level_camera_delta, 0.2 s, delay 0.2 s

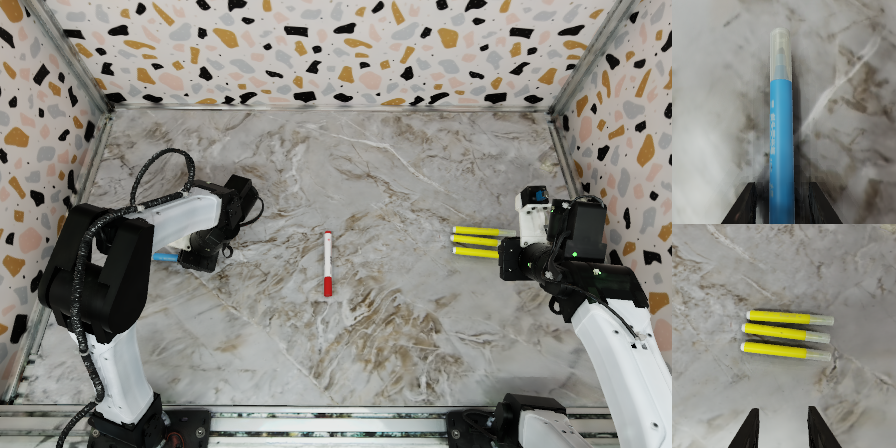R 313 676 313, -1 82 58, 100 0 2, 32. L -300 803 355, -57 82 4, 7 0 100, 33. Camera 819, 0 88 47, 100 0 0

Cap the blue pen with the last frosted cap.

R500500500500500500501 L500466500501500500502
